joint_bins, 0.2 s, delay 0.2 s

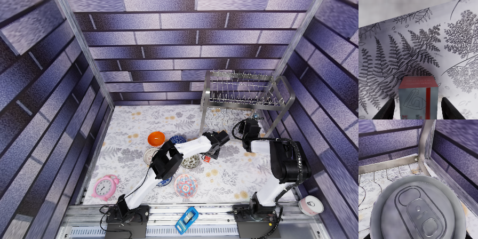R joints 0 100 44 31 24 10, 453 -382 118, 81 -42 -40, -46 -89 1, 65. L joints -58 140 117 -53 -10 -33, 314 -125 26, 29 -11 -95, -39 -92 -1, 59. Camera -130 56 884, 64 0 -77, -1 -100 -1

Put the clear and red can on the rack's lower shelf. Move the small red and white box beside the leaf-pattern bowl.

128 128 128 131 129 128 255 128 128 128 128 128 128 163
